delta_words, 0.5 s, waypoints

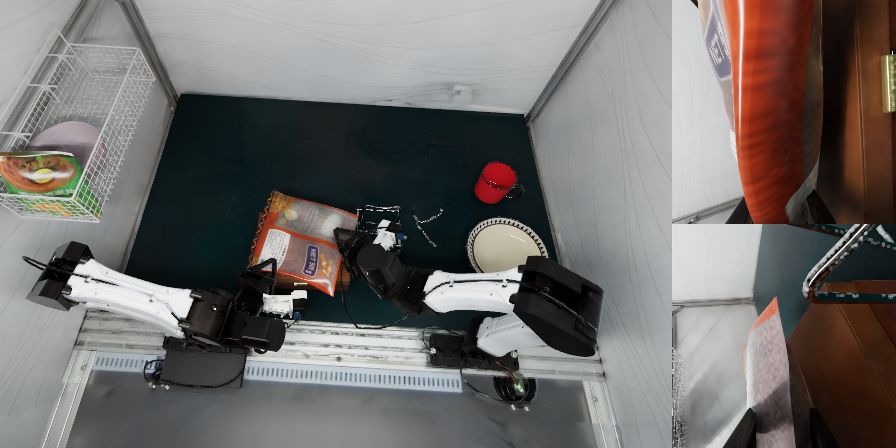R 17 788 377, -52 37 77, 24 93 -29, 30. L -137 790 301, 31 39 87, -12 92 -37, 29. Camera 927, 1 89 46, 100 -1 0

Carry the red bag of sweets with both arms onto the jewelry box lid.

R left 3 down 12 near 8 tipnear 2 ccw 1 tipleft 1 close 30 L left 2 down 10 tipaway 1 close 29
